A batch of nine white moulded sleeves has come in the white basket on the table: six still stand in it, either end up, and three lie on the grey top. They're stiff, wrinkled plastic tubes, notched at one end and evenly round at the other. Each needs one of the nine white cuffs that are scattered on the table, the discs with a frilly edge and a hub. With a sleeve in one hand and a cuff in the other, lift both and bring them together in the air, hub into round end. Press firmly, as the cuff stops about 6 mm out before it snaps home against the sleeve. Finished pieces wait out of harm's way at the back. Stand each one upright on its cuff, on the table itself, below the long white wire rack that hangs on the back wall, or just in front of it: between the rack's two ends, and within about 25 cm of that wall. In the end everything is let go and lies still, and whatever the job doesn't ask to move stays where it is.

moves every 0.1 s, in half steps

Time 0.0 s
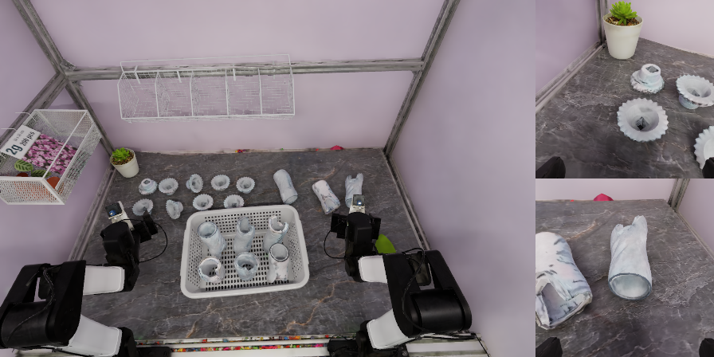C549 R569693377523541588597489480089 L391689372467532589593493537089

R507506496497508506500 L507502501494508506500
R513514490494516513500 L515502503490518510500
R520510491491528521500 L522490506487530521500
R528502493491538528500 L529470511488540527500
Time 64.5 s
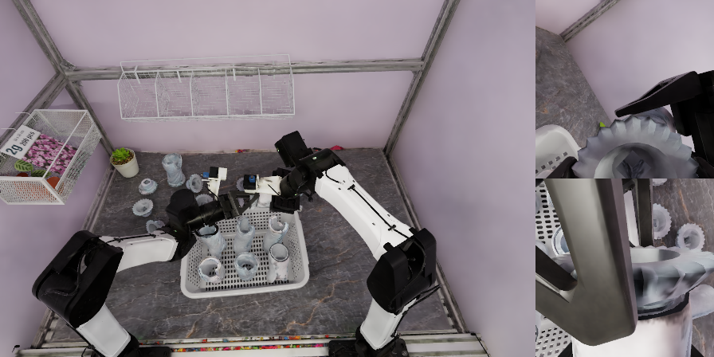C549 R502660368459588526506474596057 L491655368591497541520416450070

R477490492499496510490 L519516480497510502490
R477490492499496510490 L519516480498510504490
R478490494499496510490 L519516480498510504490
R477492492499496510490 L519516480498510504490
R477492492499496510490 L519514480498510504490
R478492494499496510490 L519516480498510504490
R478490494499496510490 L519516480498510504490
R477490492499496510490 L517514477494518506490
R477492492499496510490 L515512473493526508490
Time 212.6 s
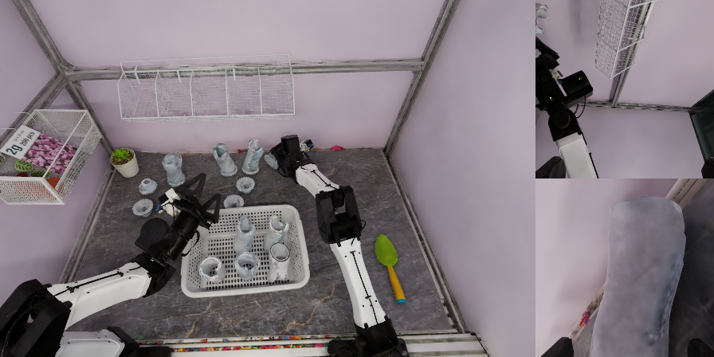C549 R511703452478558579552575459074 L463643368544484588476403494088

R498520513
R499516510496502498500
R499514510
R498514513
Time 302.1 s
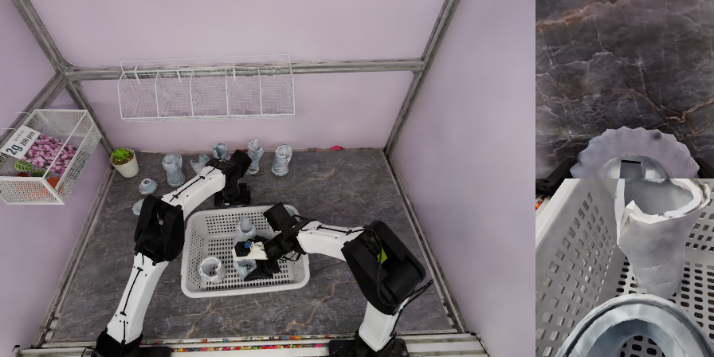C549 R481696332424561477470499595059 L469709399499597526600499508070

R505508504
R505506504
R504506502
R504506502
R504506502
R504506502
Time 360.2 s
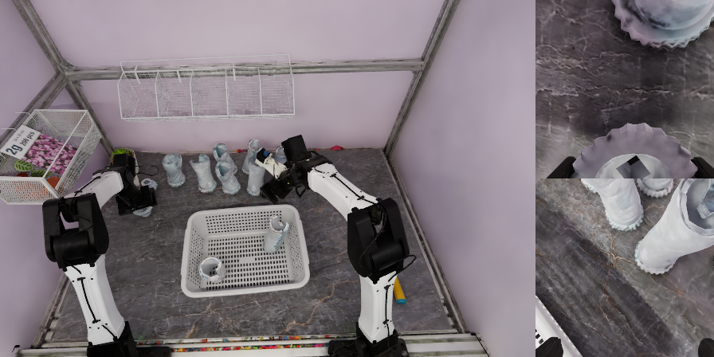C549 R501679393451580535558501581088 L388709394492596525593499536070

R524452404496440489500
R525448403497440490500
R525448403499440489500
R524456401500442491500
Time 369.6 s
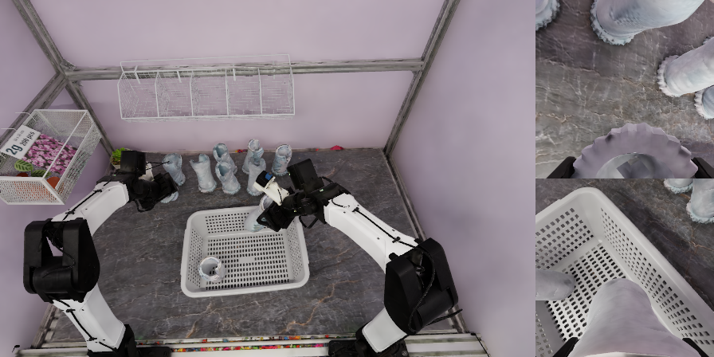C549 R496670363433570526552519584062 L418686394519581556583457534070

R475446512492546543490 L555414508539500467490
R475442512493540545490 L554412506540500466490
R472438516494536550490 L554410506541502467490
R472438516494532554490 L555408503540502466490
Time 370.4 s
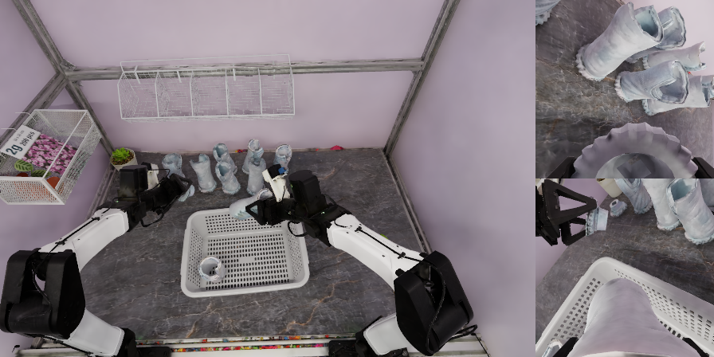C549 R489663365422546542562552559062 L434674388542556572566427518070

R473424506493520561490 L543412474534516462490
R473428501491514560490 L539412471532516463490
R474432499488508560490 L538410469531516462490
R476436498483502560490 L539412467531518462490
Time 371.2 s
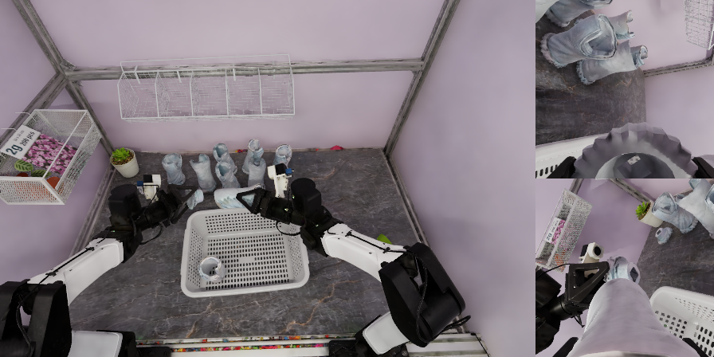C549 R482655365410517541533587537062 L445664374567527569538407500070

R485472494472490548490 L517430440511524462490
R484474493470484545490 L509432442509522463490
R488478491468482541490 L505432444510522465490
R494480490478486531490 L502438460510516473490
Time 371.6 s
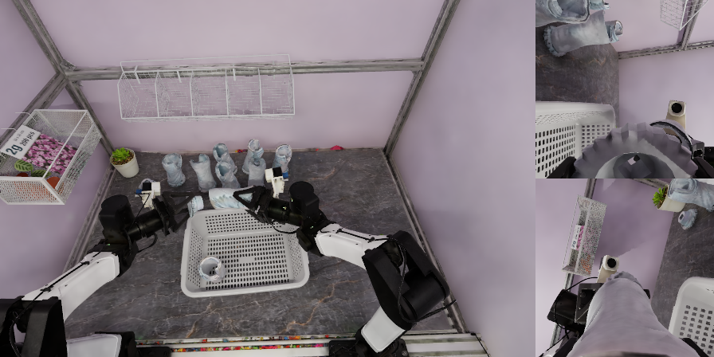C549 R478656365406507534515597521062 L447660365577516562521402498070

R499478494481488527490 L501442465510514476490
R502476495483488526490 L500446468510514478490
R501482497483488523490 L497452467509512479490
R502484499489492520490 L497456474509510483490
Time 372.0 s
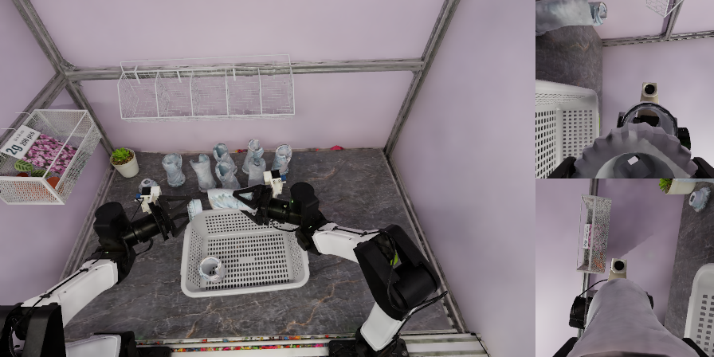C549 R477656365404503528506599509062 L448657360582508557510401499070

R500484500487490521490 L497458479507510484490
R498482501485490522490 L497460483506510483490
R501484502489492520490 L497466486506508485490
R503484505493496516490 L496476493505504488490
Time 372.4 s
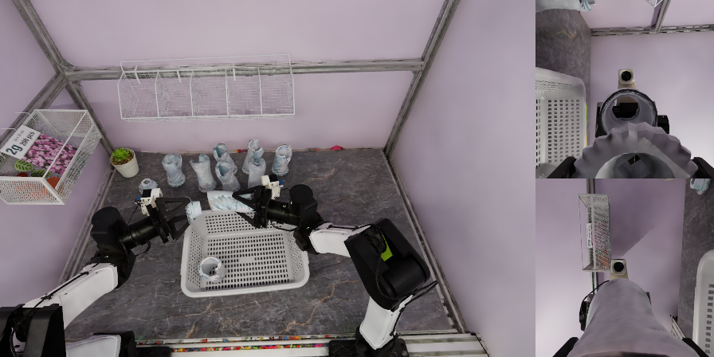C549 R476659365403500524500600498062 L449655357585502553503400499070

R504480507501498513490 L495486503503502494490
R505482509503500510490 L493494508501500497490
R505484509507500508490 L493494508
R506480506508500507490 L492488507
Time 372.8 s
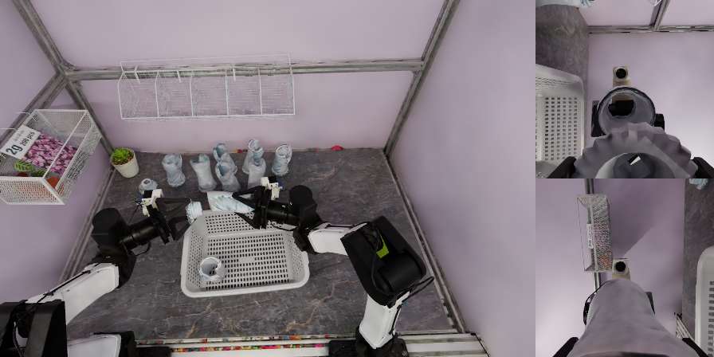C549 R476660365403500524498600494062 L449655357585501553501400501070

R506476506509500508490 L493488504
R507474505509502508490 L493488504
R507474505509502508490 L493488504
R507476505510502506490 L493486504
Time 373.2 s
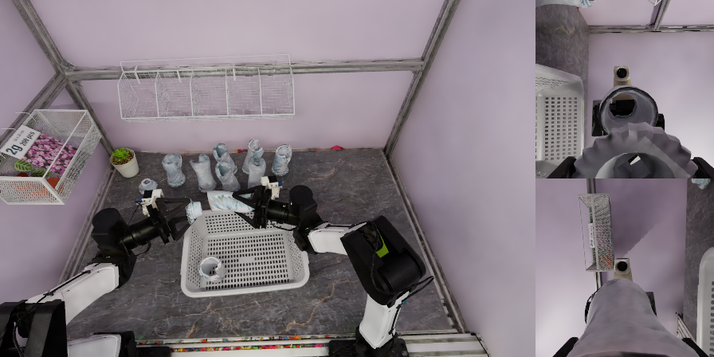C549 R476659365403498524497600495062 L449655357585501552501400501070

R506480506508502507490 L494488506
R504484502506500503490 L494488506
R501488502 L496488505
R500496500 L498488504
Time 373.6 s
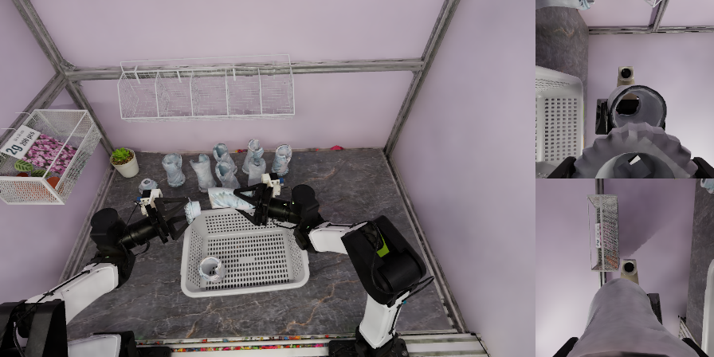C549 R476657366403496524495600498062 L448655357585501553501400500070

L500490504
L499492503
hold
hold
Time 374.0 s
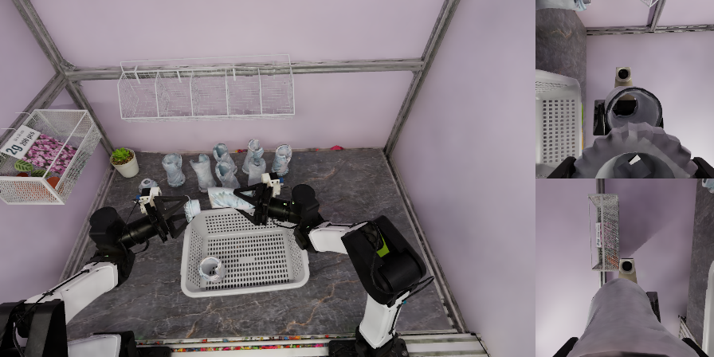C549 R476656366403495524495600499062 L448654358585500553501400499070

hold
L501498511502498499490
L503496521502496499490
L507496528502494499490
L509496527502494499490
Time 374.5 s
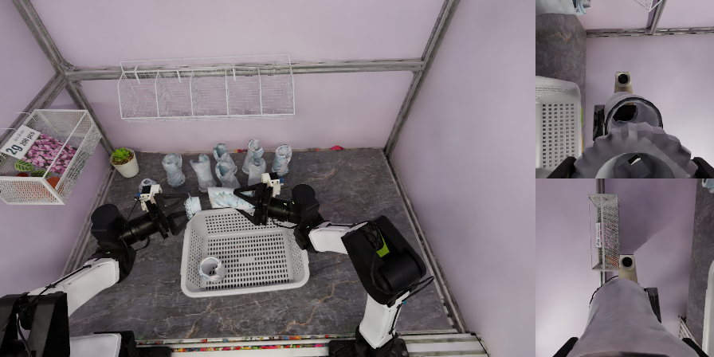C549 R476656366403495524495600499062 L448654361585500553501400499070

L511496524502494499490
L511498519
L513500515
L518500511
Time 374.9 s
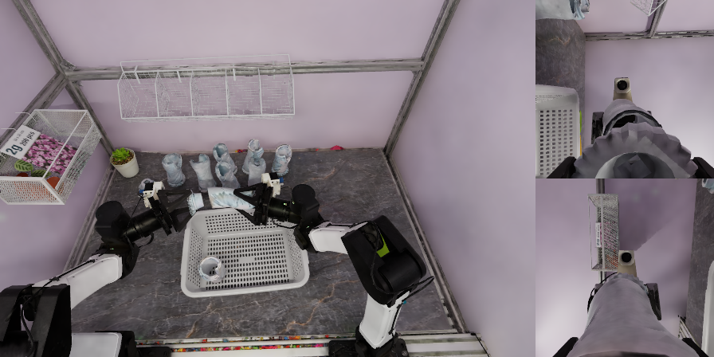C549 R476657366403495524495600499062 L450653363584500554500400499070

L518500508500498500490
L515500506
L512500505500500500490
L509502504
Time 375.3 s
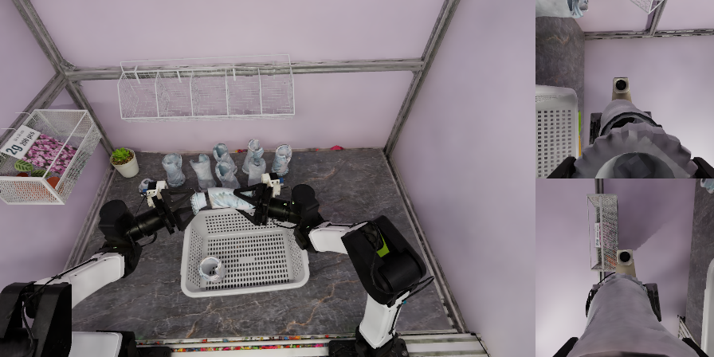C549 R476657366403496524495600498062 L451653363584499554500400499070

L506502503
L505500502
L505500502
L505500502
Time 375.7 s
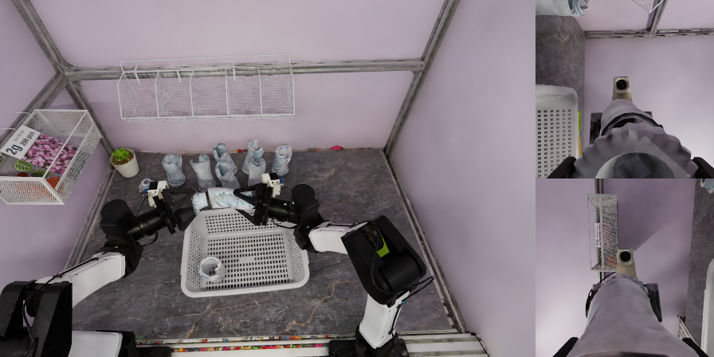C549 R476657366403496524495600498062 L452654364585500553500400499070

hold
hold
hold
hold
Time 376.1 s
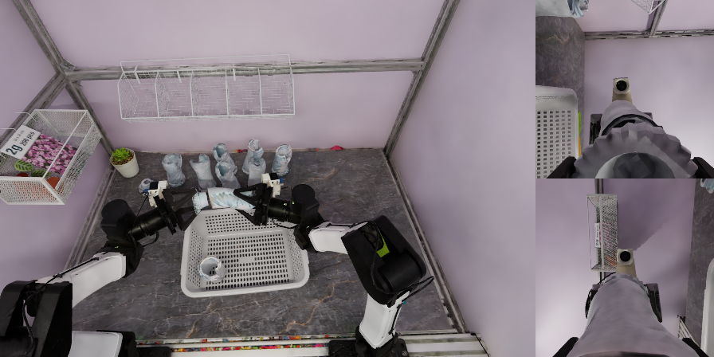C549 R476657366403496524495600498062 L452654364584500554500400499070

hold
hold
L503500501502500499490
L505500502502502496490
L506502503
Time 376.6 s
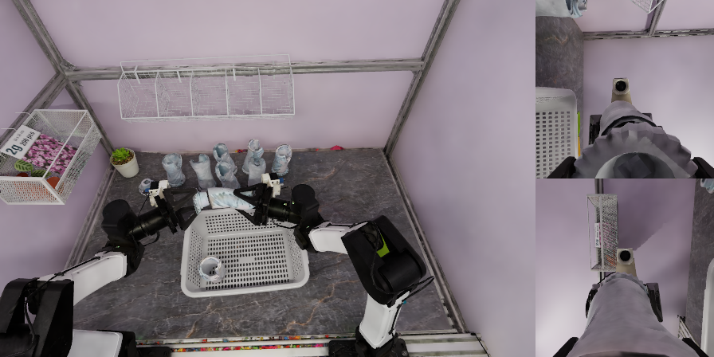C549 R476657366403496524495600498062 L453654364584499554500400498070

L507504505499500498490
L511500503
L512498505
L515500506
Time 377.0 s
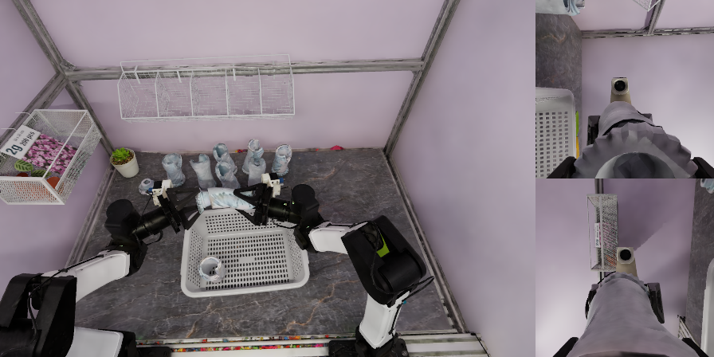C549 R476657366403496524495600498062 L455653365585498553499400498070

L516502507
L520504507
L521502509498502501490
L523500512500506500490
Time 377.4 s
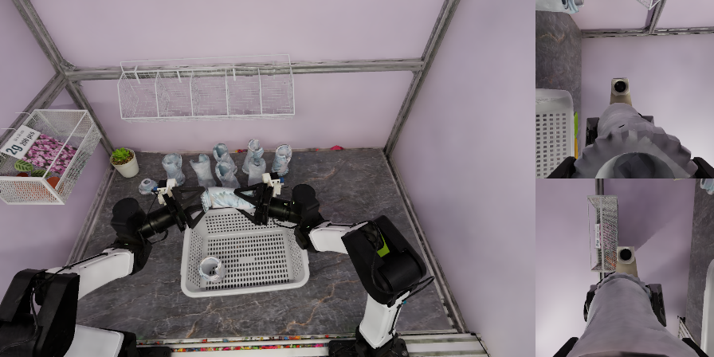C549 R477657366403496524495600499062 L458654366585498553499400498070

R498498497 L523500512500508500490
R498498497 L524500510500510500490
R493500492 L517500502500508500490
R491500489 L517500502500508500490
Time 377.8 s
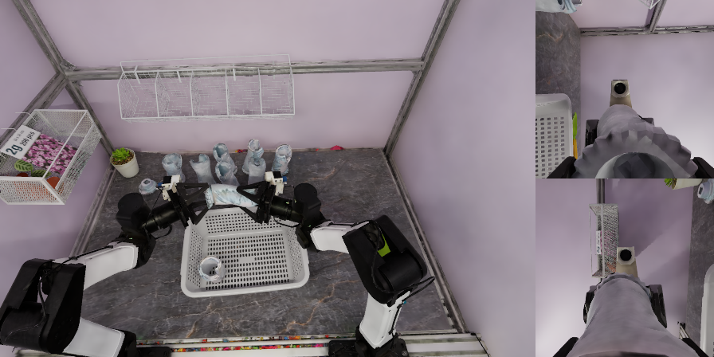C549 R478657368404496527495600499062 L460654369586498551499400498070

R491498484500494500490 L518498504500508500490
R491500484500494500490 L522498506500510500490
R490500483500492500490 L525498504500510500490
R489500481500490500490 L523498501500510500490
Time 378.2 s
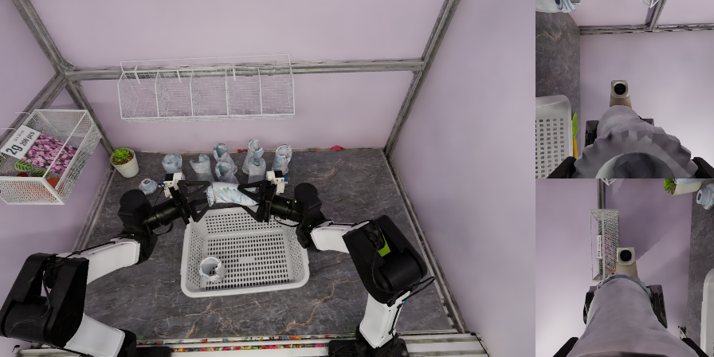C549 R479657370405496530495600499062 L461654370587498550499400498070

R487500477500490500490 L523498496500508500490
R486500476500488500490 L519498494500508500490
R486500476500488500490 L518498492500506500490
R486500476500488500490 L518498492500506500490
R486500476500488500490 L518498492500506500490
R485500474500488500490 L518498492500506500490
R486500476500488500490 L518498492500506500490
R486500476500488500490 L518498492500506500490
R486500476500488500490 L518498492500506500490
R486500476500488500490 L518498492500506500490
R486500476500488500490 L518498492500506500490
R486500476500488500490 L518498492498506501490
R486500476500488500490 L518498492498508501490
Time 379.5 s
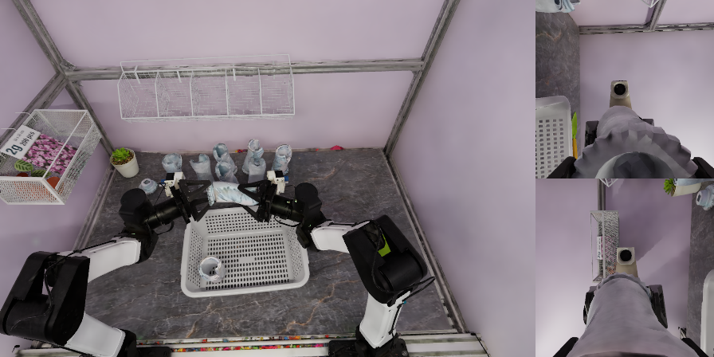C549 R479657370405496530495600498062 L461654371587498550499400498070

R484500477500488500490 L516504491497510506490
R483500475500488500490 L514510488494514510490
R481500474500488500490 L512502489497516511490
R477500472502488499490 L513496486500518509490
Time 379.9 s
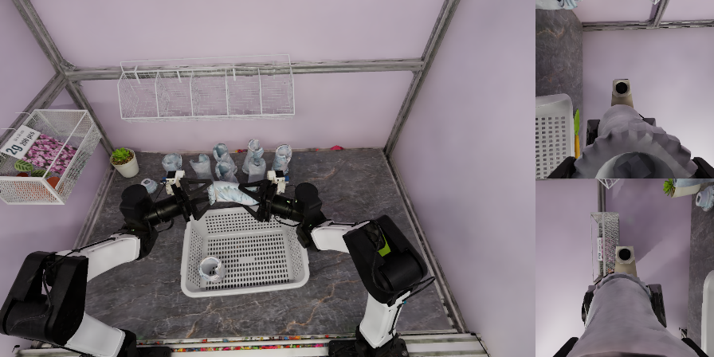C549 R479657370405496531495600498062 L462654371588501547501400500070

R476500470502488499490 L509488488504516502490
R473500469502488499490 L507480489509516495490
R473502469502486499490 L507486492509512492490
R476506470502486499490 L506492494509506488490
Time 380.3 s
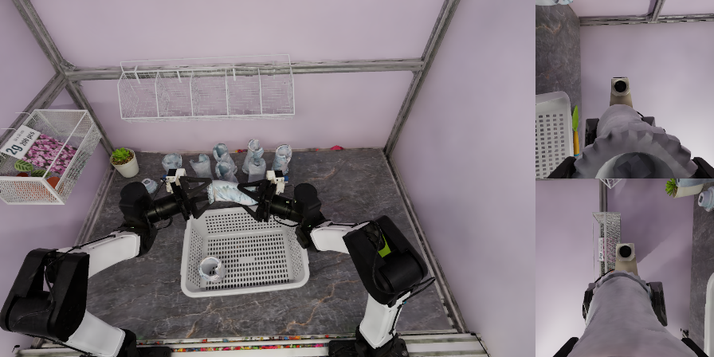C549 R478656370405495531494600499061 L462653372590499544500400498070

R478506473502486499490 L504500495504500491490
R481506474501486497490 L503508494500494496490
R480508472501486497490 L505514493497492499490
R481508474501486497490 L506516490495494503490
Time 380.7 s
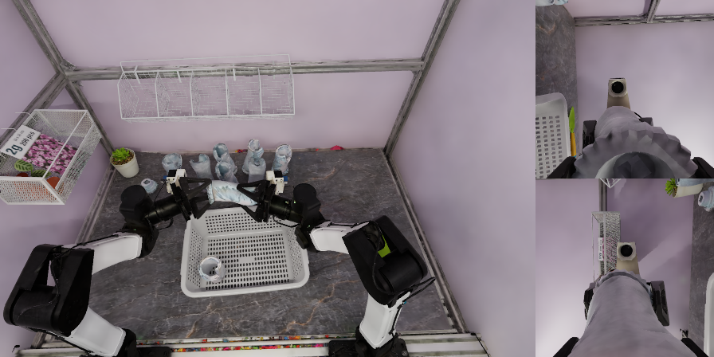C549 R478656370405495531494600499061 L462653372589497545498400497070

R481506474502486499490 L509514483493494508490
R481504474502486499490 L511508487495500507490
R481504474502486499490 L515504489498504505490
R482506476502486499490 L517502493498508504490
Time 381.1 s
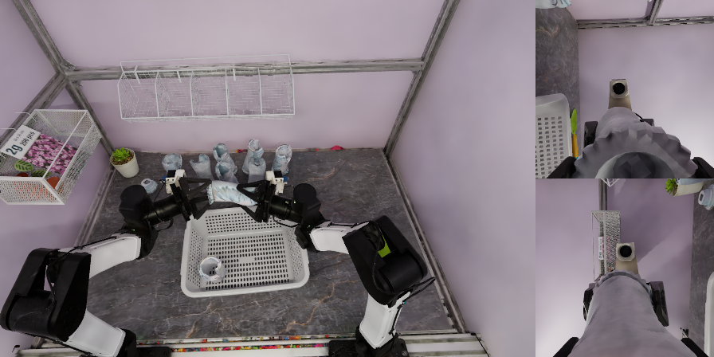C549 R478656369405495531494600498061 L462653371589498546499400498070

R482506476502488499490 L517502493499508503490
R482506476502488499490 L517502493499506503490
R482506476502486499490 L514504492499506503490
R482506476502486499490 L514504492499506503490
R482506476502486499490 L514504492499506503490
R481506474502486499490 L514504492499506503490
R481506474501486497490 L514504492499506503490
R482506476502486499490 L514504492499506503490
R482506476502486499490 L514504492499506503490
R481506474502486499490 L514504492499506503490
R482506476502486499490 L514504492499506503490
R482506476502486499490 L514504492498506501490
R482506476502486499490 L514504492499506503490
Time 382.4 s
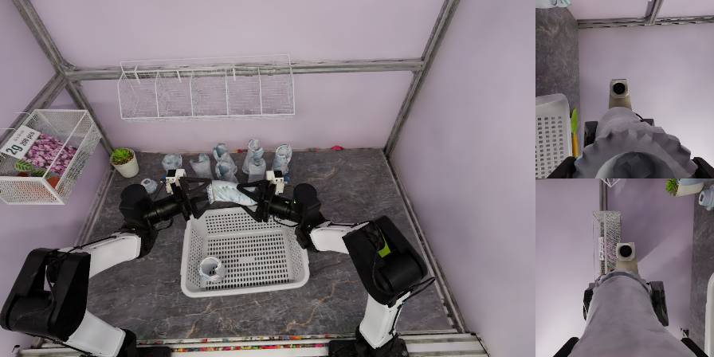C549 R478656369405495531494600498061 L462653372589498546499400498070

R482506476502486499490 L491506475498494501505
R481506474502486499490 L467508459498482501500
R482506476502486499490 L473510456498486501520
R487506485502492499490 L482512464498494501520
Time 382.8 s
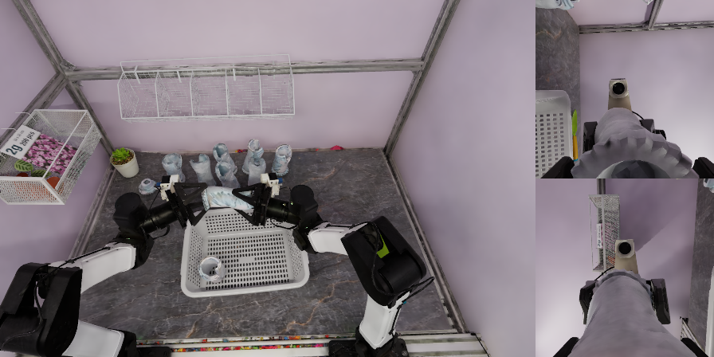C549 R474656363402495521495600498061 L459652367587498550499400497082

R500510504501500497490 L479516480497502502513
R519512533498514497490 L467524475494504506500
R531522547499520489490 L441532481498498513500
R539532552498524480490 L420538488503490521500
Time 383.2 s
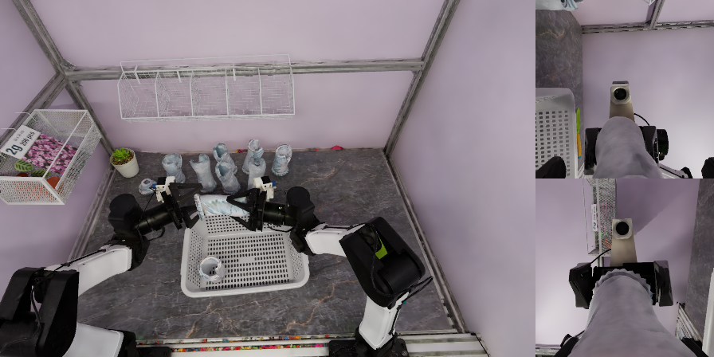C549 R473658360401498516497600499061 L455653366586500551502400496088

R538526550499524482490 L437534490502492520500
R556516551503526473490 L448546506503488526500
R574500554511528466490 L455556526506484531500
R571490552512526473490 L461546524506486527500
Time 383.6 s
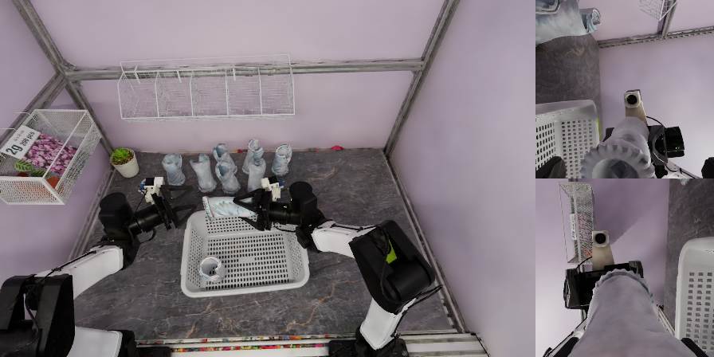C549 R478661364403510521510600500061 L448657368583507556513401492088

R573488555516526468490 L453544543510478534500
R574500554515524462490 L448546550513474539500
R585504560516526454490 L440552561514470545500
R594496564520528450490 L436560566513468548500
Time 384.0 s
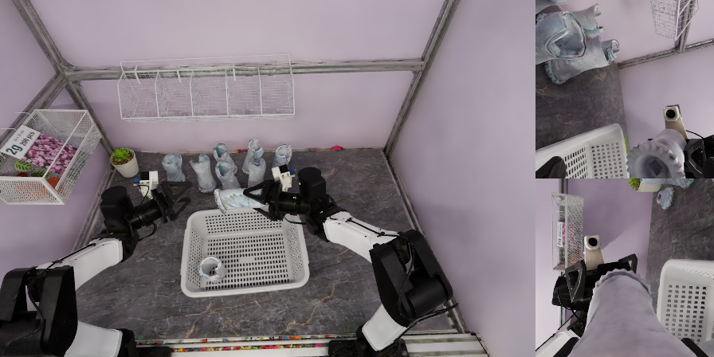C549 R486658369406522527525597508061 L443661376574514565531406486088

R596494563522528449490 L433566564511468549500
R595500559520528445490 L429568561510470550500
R594510557517526444490 L421566556506470552478
R594516557516524443490 L416564555505470553478
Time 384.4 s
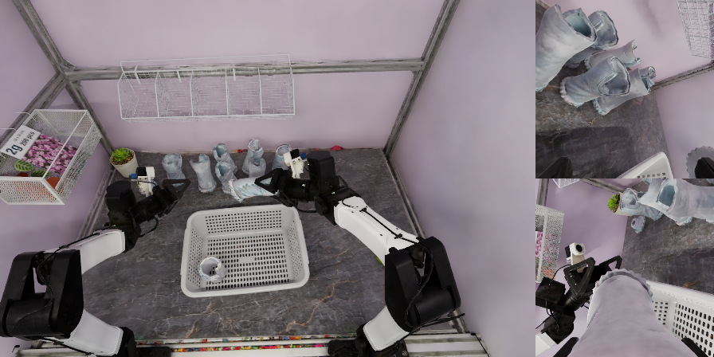C549 R495654376414537536545588518061 L435669386560525576552416486074

R592524556515520441490 L415562553505472553487
R588532558512518440490 L414562551505472553500
R585546560508516438490 L414566547501474555500
R585558560505516435490 L412566543499476556500
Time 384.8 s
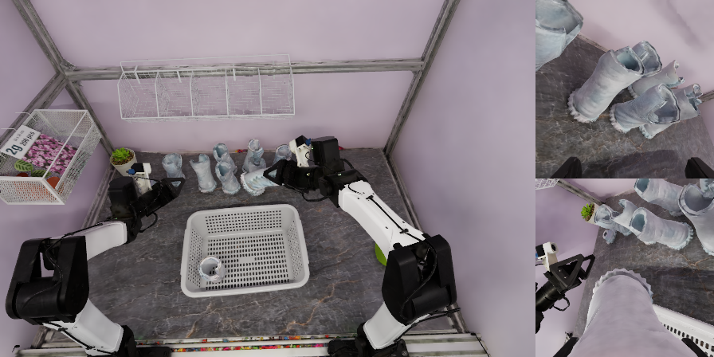C549 R503653383425551542563573525061 L426676395544534583572431490067

R586560559505516435490 L406564537498478557500
R588554558506516434490 L401566533496480558500
R588550558507514436490 L397568526493482557500
R587550561506512437490 L397566526491484558500
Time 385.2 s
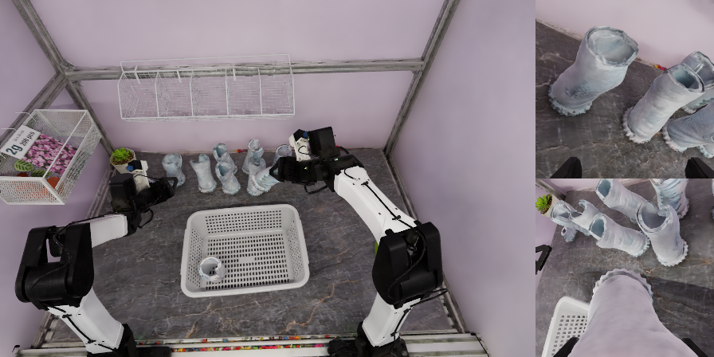C549 R508658390439565545579553530061 L414683402527542587588452496067

R583560561503510436490 L398566519491488558500
R581570562500508436490 L398564514490492559500
R576578561498506435490 L395564505487498558500
R572578558496504436490 L393562501487500558500
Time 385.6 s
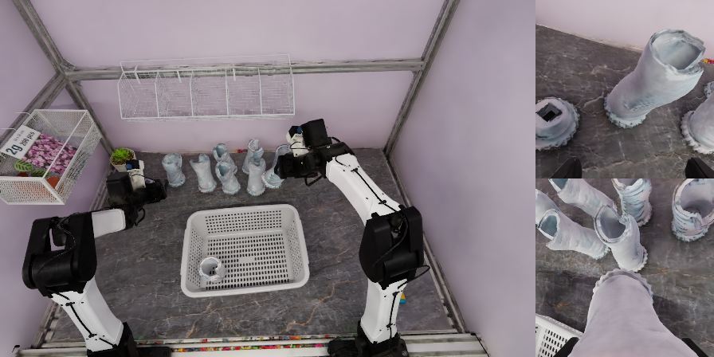C549 R513665400455577546589532533061 L401690407512548587597477499067

R567560540496506449490 L418548494488502544500
R562556541497506454490 L421548490488502539500
R557554544498504453490 L419548491487502537500
R541554557501506461490 L423546493486498528500
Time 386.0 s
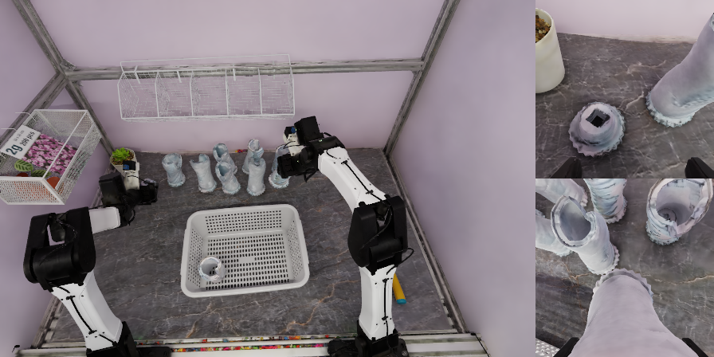C549 R515672407467583546592515537061 L391694408503551586600496499067

R533562555500508468490 L434544489488496519500
R529566543496510477490 L459534484489496509500
R529556539497512483490 L475526484490498506500
R530540536499514487490 L480522486490498503500
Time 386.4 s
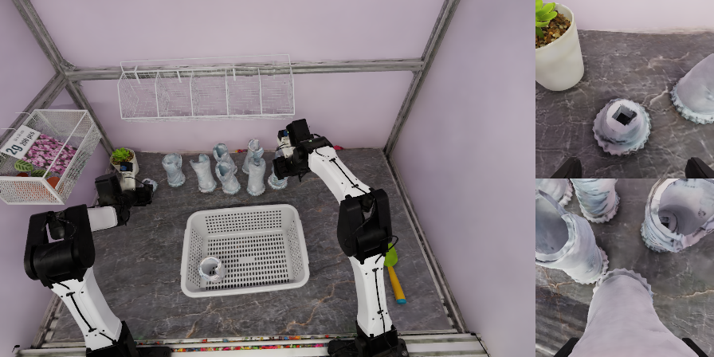C549 R513681412472585544592510539061 L386696409499553585600502500067

R530532533500514488490 L482522485491498500500
R529526532503514489490 L482522485491498500500
R531526531503514489490 L483524482491498500500
R534526527501514490490 L485522486493498499500
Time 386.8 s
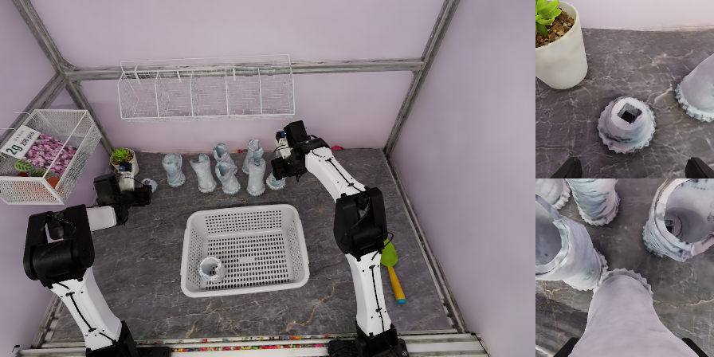C549 R511683414472585544591510539061 L385697408498554584600503501067

R534528527500514488490 L491518489493498499500
R536522523500514488490 L500514491
R536522523500514488490 L503510494
R535524521500514488490 L502504496
